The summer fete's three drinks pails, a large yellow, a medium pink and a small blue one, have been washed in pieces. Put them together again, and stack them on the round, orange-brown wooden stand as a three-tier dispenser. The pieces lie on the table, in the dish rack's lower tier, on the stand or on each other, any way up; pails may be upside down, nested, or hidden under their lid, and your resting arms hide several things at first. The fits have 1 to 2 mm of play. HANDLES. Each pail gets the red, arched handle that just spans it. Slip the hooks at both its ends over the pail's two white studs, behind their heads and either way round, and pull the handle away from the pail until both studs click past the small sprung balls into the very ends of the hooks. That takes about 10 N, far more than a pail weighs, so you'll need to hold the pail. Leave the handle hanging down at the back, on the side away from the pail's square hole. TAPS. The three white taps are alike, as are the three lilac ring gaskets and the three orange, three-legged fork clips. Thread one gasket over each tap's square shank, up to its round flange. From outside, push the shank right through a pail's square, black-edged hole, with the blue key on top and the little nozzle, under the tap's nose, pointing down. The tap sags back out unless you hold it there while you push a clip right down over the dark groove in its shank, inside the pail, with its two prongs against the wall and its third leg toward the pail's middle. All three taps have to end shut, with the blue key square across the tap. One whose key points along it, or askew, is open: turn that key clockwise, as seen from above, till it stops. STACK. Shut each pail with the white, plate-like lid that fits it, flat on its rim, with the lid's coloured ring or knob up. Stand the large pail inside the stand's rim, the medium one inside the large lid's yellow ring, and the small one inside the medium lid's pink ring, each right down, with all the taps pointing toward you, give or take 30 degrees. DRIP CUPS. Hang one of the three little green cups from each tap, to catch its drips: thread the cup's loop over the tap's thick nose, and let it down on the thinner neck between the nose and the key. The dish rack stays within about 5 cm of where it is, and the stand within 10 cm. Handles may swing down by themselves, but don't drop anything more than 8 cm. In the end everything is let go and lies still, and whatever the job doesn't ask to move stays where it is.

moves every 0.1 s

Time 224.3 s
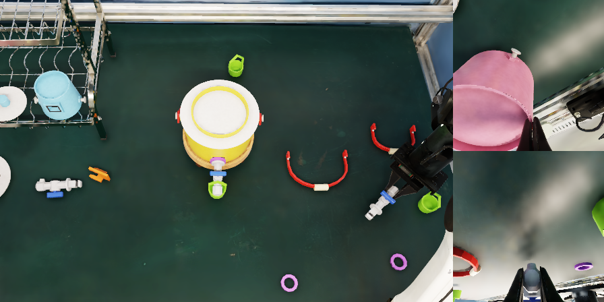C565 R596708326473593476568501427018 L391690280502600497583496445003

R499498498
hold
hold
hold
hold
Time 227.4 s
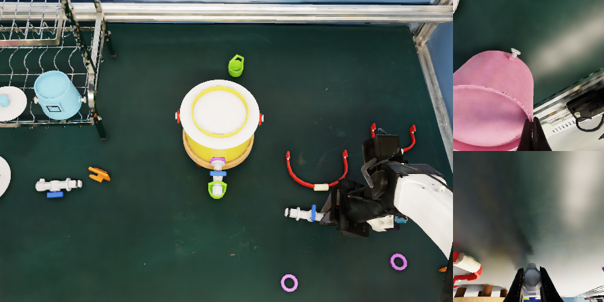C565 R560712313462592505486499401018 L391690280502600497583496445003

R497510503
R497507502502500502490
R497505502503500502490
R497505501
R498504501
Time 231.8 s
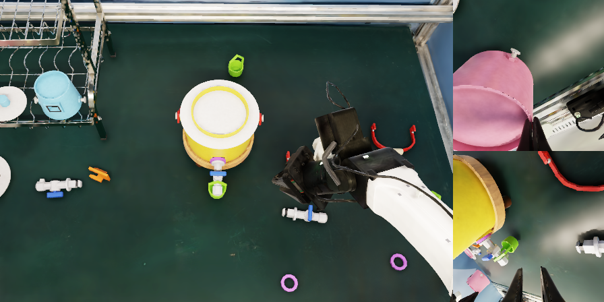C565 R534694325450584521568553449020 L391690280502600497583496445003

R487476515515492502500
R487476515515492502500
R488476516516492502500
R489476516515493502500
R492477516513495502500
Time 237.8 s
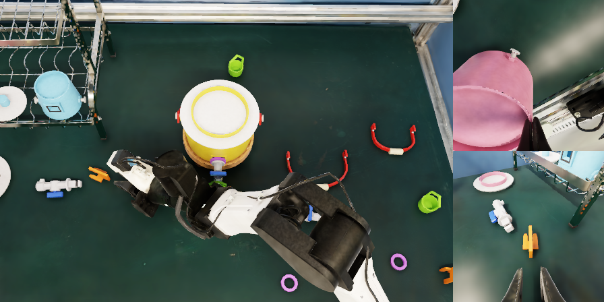C565 R455708331417543534538500593020 L391690280502600497583496445003

R501504500
hold
hold
hold
hold
R491505503
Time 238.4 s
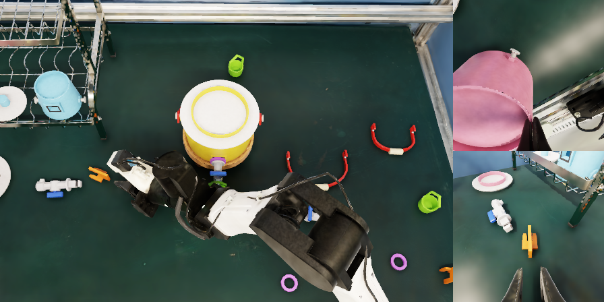C565 R454708332417543535538499592020 L391690280502600497583496445003

R481509506499500501500
R477510508
R481510506
R486507506
R488506507
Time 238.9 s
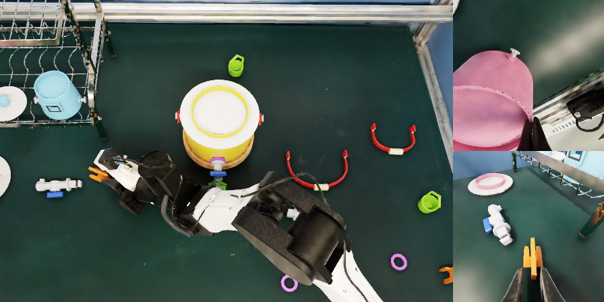C565 R447711334415540535538500592020 L391690280502600497583496445003

R493506504
R498507501
R501506499498500497500
R501505499
R500505499499500498480
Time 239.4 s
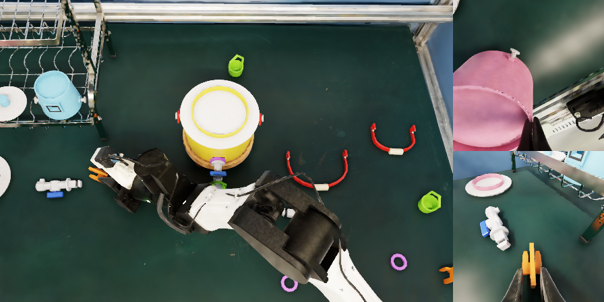C565 R445712335416541535538500592013 L391690280502600497583496445003

R500504500499500498480
R500502500499500499494
R500502500
R501502499
R501502499
R501502499
R501502499
R501498499
R501494499
R502483499
R502472499
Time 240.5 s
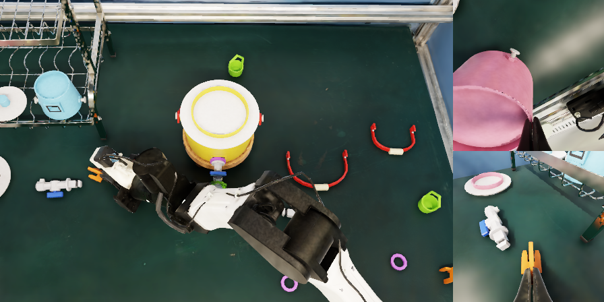C565 R445712335416542535538500592004 L391690280502600497583496445003

R502473499
R501474500
R499474501502500503496
R498474502503500503496
R497475502503500504496
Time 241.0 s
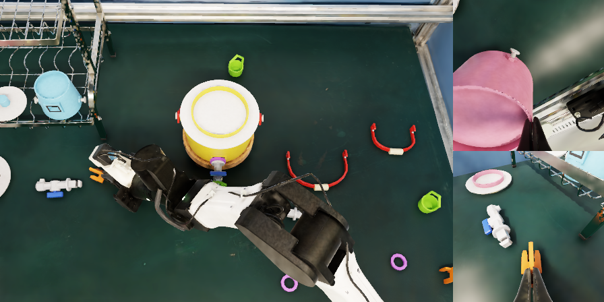C565 R446709334418546534538501592004 L391690280502600497583496445003

R498481502503500504496
R498489502502500502496
R499497501
hold
hold
R501494499496502498496
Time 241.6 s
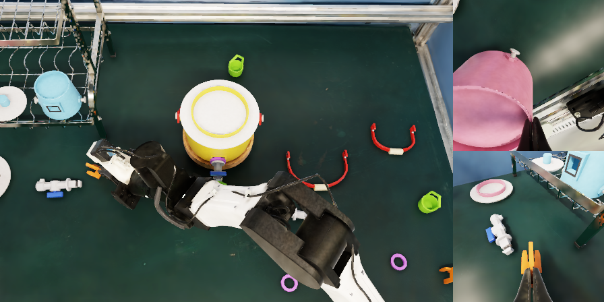C565 R446705335417544534538501592004 L391690280502600497583496445003

R503489497490504496496
R506484494484507493496
R507480491479508492496
R510485487476509490496
R513496484473510488496
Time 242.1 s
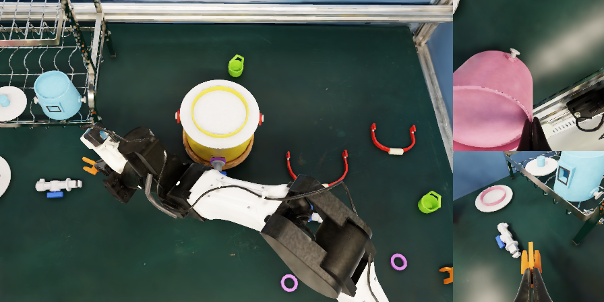C565 R446695333422553532546514588004 L391690280502600497583496445003

R517508480471511487496
R518514477470511486496
R518515476470512486496
R517511476471512487496
R516509475472512487496
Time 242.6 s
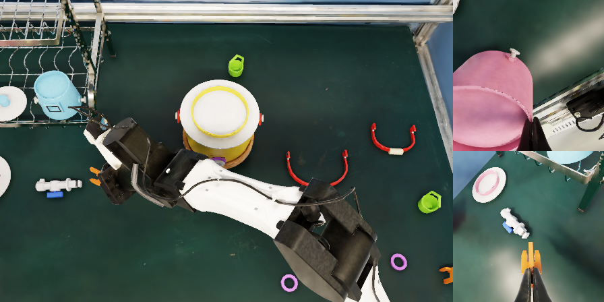C565 R450695328433571523560533573004 L391690280502600497583496445003

R517511474472512487496
R516513472472513487496
R516517471471513487496
R516522470471513486496
R515527470470513485496
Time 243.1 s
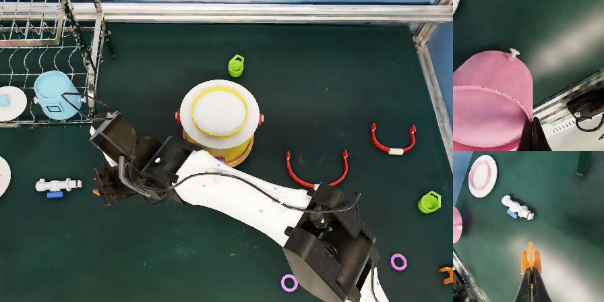C565 R452691321442581512573544552004 L391690280502600497583496445003

R515533469470514484496
R516539468469514482496
R517539467469515481496
R517536467470515481496
R518532467471515481496
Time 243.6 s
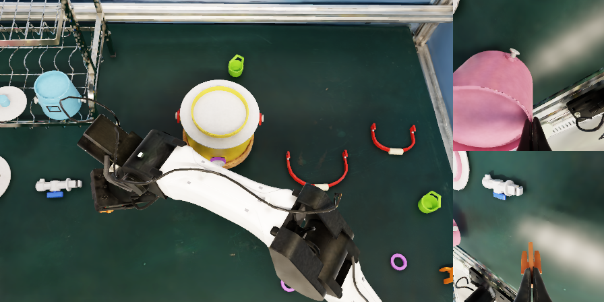C565 R454695314454589497586545525004 L391690280502600497583496445003

R519530467472515481496
R520529467473516480496
R521528466473516479496
R522527466473517478496
R523526465473517477496
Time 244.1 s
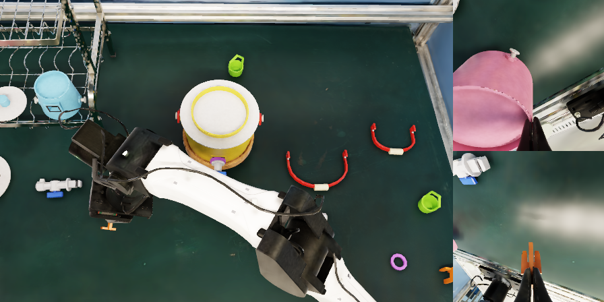C565 R456697306464592483593536498004 L391690280502600497583496445003

R525524465474517476496
R526522465474517476496
R526522466476516476496
R526522467478515476496
R523527473482511479496
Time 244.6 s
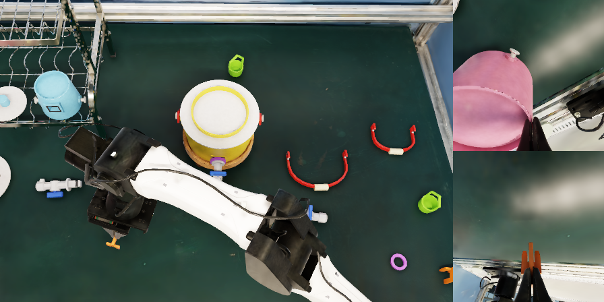C565 R459698299475592471595518475004 L391690280502600497583496445003

R521531477485508482496
R519530482488505486496
R517530485490503488496
R516531487491502489496
R512527489492501491496
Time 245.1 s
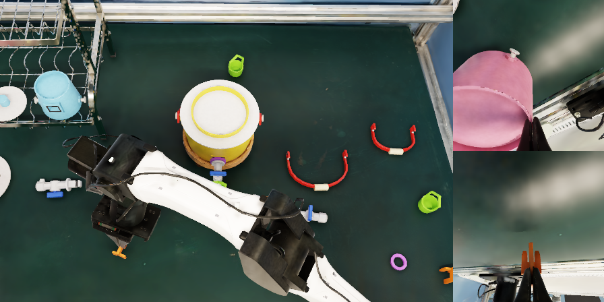C565 R461702296480592467594510469004 L391690280502600497583496445003

R512525490493500492496
R512526490493500491496
R514529489493500491496
R514529489493500491496
R514527489493500491496
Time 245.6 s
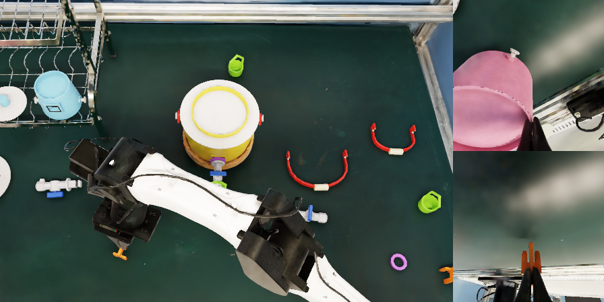C565 R461705296480592466594509468004 L391690280502600497583496445003

R513521490493500492496
R512520490493500492496
R513520489493500491496
R514520489493500491496
R514518490494500491496
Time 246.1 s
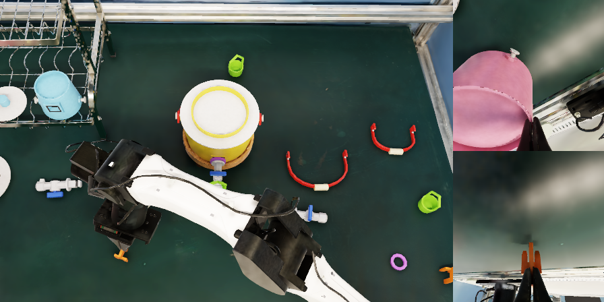C565 R462707295482592465595507468004 L391690280502600497583496445003

R512513492495500493496
R508506494496500495496
R506505496498500496496
R505505498499500497496
R504504500
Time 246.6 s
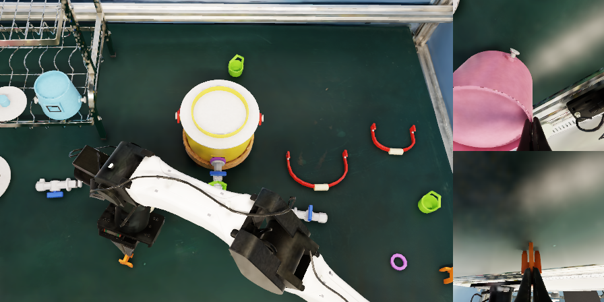C565 R464709294484591461595503468004 L391690280502600497583496445003

R503504500
R503504500
R503504500
R503504499
R503504499
R503504500
R503504500
R503503500
R503503499
R503503500
R503503500
R502503500
R501501500 L510492501505502500498
R499499500500500500496 L520484501510505499498
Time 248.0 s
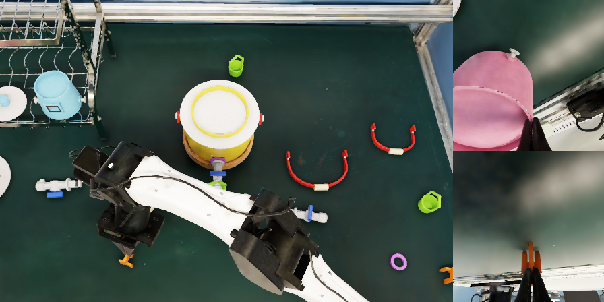C565 R464709294485591461595502468004 L391689280501600500583499444003

R499499500500500500520 L532481506516509497498
R499500500500500500520 L540484510518512495498
R499494503500500501515 L543492515519515492498
R495480507502500505500 L542497520519515490498
R491465511503500508500 L539498524520516489498
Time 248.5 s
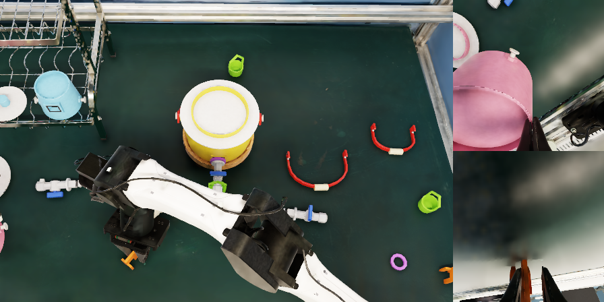C565 R468713292493591458595492468023 L405683284505597522574512433003

R489457515504500510500 L537498528520517490498
R488461514504500510500 L534497532522517490498
R491471511503500509500 L534495534523517490498
R492467513502502513518 L534494534523518490498
R491456518502505519518 L534492534523518490498
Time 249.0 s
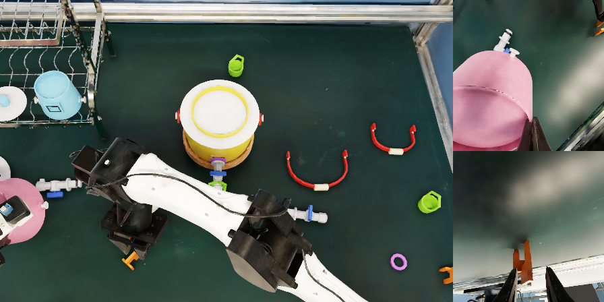C565 R468708293493591458594492468035 L418683293522589540560520423003

R491442522502507526509 L533492531522518490498
R486422525504509533500 L531491529521517490498
R478423523507507533500 L522492522517512492498
R475435518508503528500 L513492517513508495498
R476447514506502525500 L510492514511506496498
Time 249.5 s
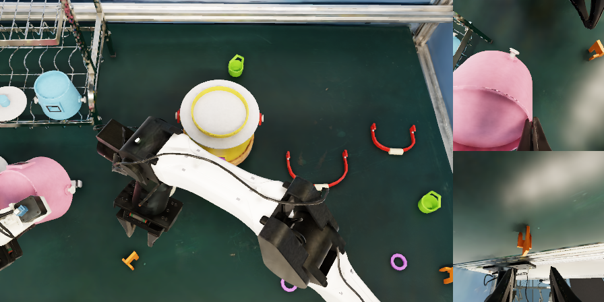C565 R470698298477588458591505460040 L426682299535580549551528419003

R484445513505504526500 L517492515513510494498
R490431514505506531500 L526492517515514492498
R489429516507505530500 L522493514513512493498
R483433518508504528500 L514493512511508495498
R481440516508503526500 L511492511510506495498
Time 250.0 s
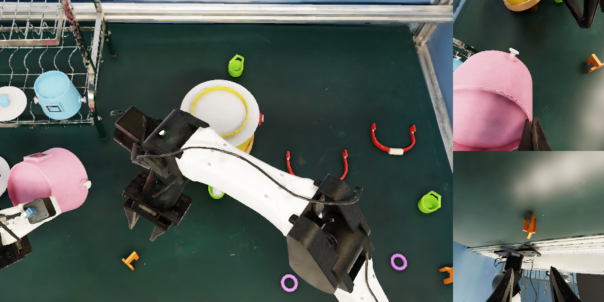C565 R472690299464584459588515455040 L431681302544574552544533416003

R490440512507503528500 L519492512512510493498
R498429512507505532500 L527491513515514491498
R496428515508504531500 L523491511513512492498
R489428516510503530500 L518490511512510493498
R493430515511503533500 L522488511514512492498
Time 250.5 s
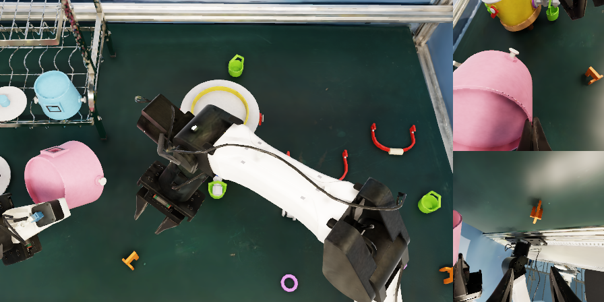C565 R475682300449577461582528449040 L437680305554566553537538415003

R503431513510504536500 L531488511516517489498
R513427518511505540500 L539488509518521487498
R503427520513504537500 L528488509515516489498
R501428521516502539500 L529486508516516489498
R506435521517501539500 L532485507516518488498
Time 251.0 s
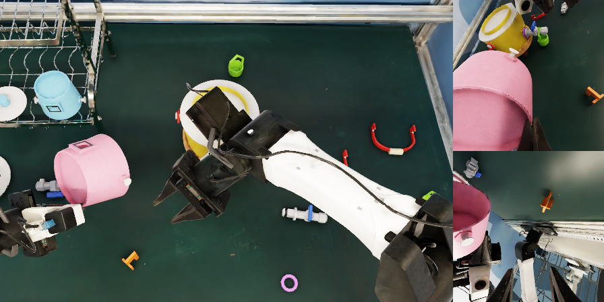C565 R483674304430563467568545442040 L448679306569553549524547415003

R516439520518502541500 L538486504517521486498
R524439528521503542500 L540487503516522485498
R524439530525502543500 L539486502517522485498
R513440523525498536500 L529486502514517488498
R515445521527497534500 L527486502514516488498
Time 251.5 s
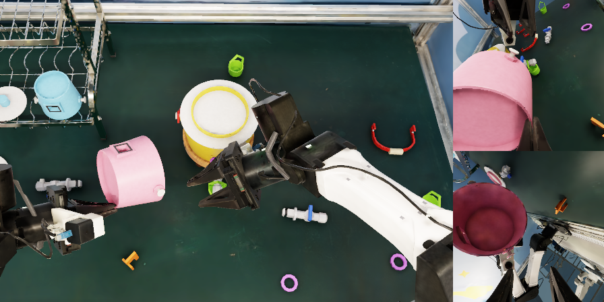C565 R495673312412542479545563437040 L461679307585538536510555417003

R520448520530497533500 L529488501513516488498
R524452517529498530500 L529492499512516489498
R530454515532498529500 L533496499511516489498
R532452510535497528500 L535496502512516489498
R533454506536496526500 L535498503512516490498
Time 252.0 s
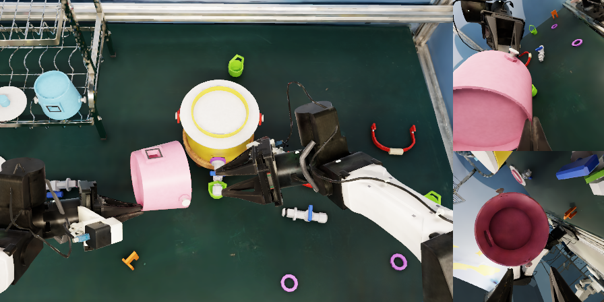C565 R507675318404524489526577441040 L473681306594528521500560420003

R530454503536496523500 L535498501512514490498
R523454499537494520500 L532497500512512490498
R520455495535494517500 L530496497511511490498
R516456495533494515500 L524494499511509491498
R510457496530494512500 L519492497510507491498
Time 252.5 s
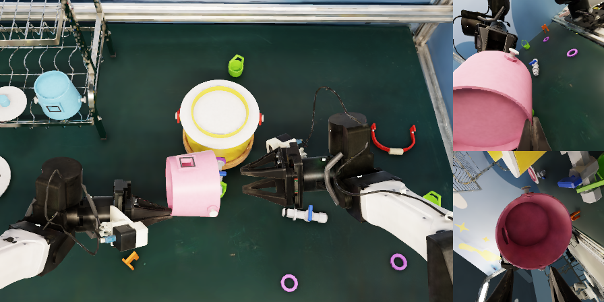C565 R516675319401512493514586451040 L485686306597521510494564423002

R505458497527494510500 L515492495509506492498
R503459497525495509500 L512494493508506493498
R503460498524496508500 L510494494507505494498
R503462498523496507500 L509495494506504495498
R503462498522496507500 L508496493505504495498
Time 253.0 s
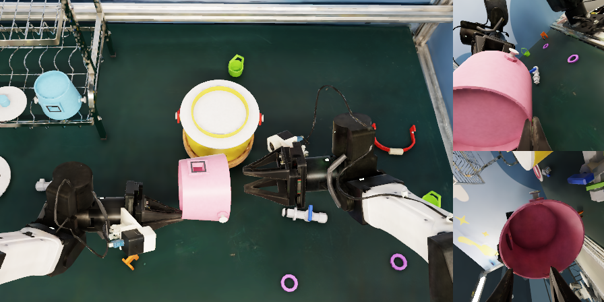C565 R516672318401509492512589457040 L490686305599516505493568427002

R502465499520496506500 L508498493504504496498
R501473501517497505500 L507498495504504496498
R500483503512499503500 L504497496504503497498
R500491503508500502500 L502496497504502497498
R500496502504500500500 L501495498504502497498
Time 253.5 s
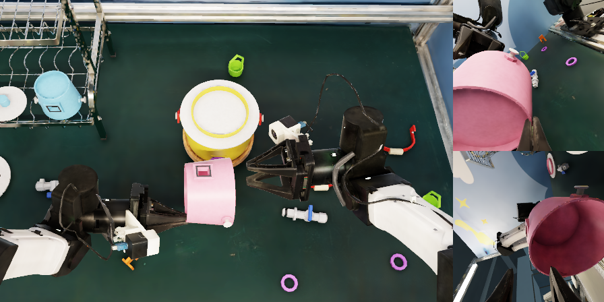C565 R517664318401505490508596472040 L491686304599514503492568427002

R500498502 L501495498504502497498
L501496497503502497498
R500502500 L501497497503501498498
R500504499497501500500 L501497497502501498498
R500503500 L500498498
